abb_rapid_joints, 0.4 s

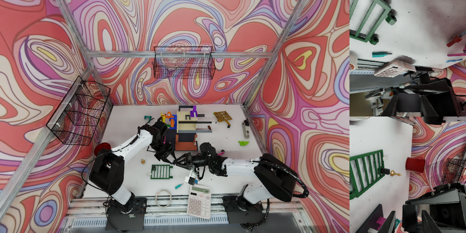R joints 47 86 29 36 -40 -108, 176 40 136, 2 96 -29, -4 29 96, 31. L joints -30 92 68 -63 40 -70, 192 65 139, -31 -58 -76, 68 -69 25, 27. Camera -123 65 890, 64 -2 -77, -2 -100 1
T_ROB_R: MoveAbsJ [47.1,86.4,28.6,36.2,-40.0,-107.6], vmax, fine, tool0;
T_ROB_R: g_MoveTo 31.2;
T_ROB_L: MoveAbsJ [-29.8,92.5,67.8,-63.2,40.2,-70.1], vmax, fine, tool0;
T_ROB_L: g_MoveTo 27.0;

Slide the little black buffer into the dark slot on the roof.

T_ROB_R: MoveAbsJ [47.1,86.2,29.1,34.9,-40.0,-107.5], vmax, fine, tool0;
T_ROB_R: g_MoveTo 0.0;
T_ROB_L: MoveAbsJ [-29.8,92.5,67.8,-63.1,40.1,-70.1], vmax, fine, tool0;
T_ROB_L: g_MoveTo 0.0;
